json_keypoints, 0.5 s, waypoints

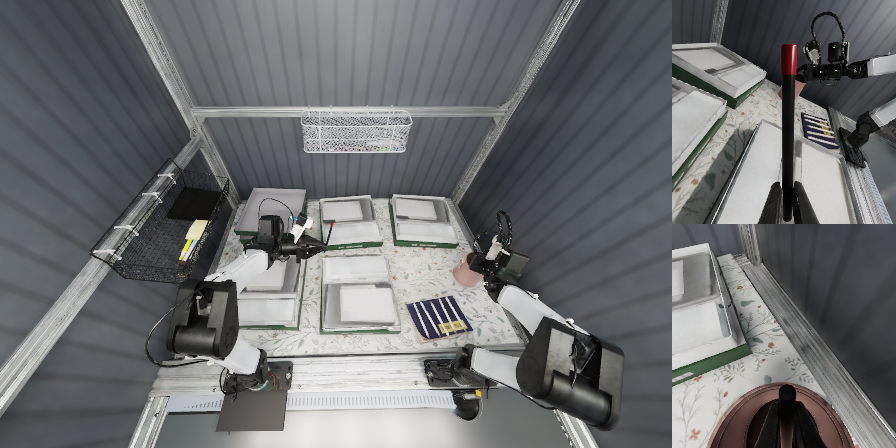R 334 -471 122, 73 -38 -57, -47 -88 -1, 8. L 338 109 204, 8 -98 -16, -89 -14 44, 6. Camera -46 68 798, 63 0 -78, -1 -100 -1
{"right": {"points": [246.4, -425.2, 190.4, 340.3, -458.7, 122.1, 327.0, -483.5, 121.8]}, "left": {"points": [328.3, 227.4, 222.5, 327.0, 107.4, 209.5, 349.7, 111.1, 198.3]}}

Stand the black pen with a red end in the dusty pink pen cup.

{"right": {"points": [245.0, -424.7, 189.0, 337.3, -462.6, 121.6, 327.8, -480.2, 121.5]}, "left": {"points": [327.8, 228.0, 221.8, 329.3, 108.4, 207.7, 347.0, 111.4, 198.8]}}
